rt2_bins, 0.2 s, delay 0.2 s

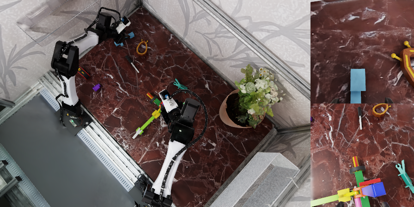R 351 -47 268, 19 70 -69, 97 -23 3, 36. L 521 445 65, 71 -15 -69, -21 -98 0, 44. Camera 179 -152 1166, 15 15 -98, 71 -70 0

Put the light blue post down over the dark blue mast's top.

0 128 128 128 128 128 128 157 128 128 128 128 128 128 132
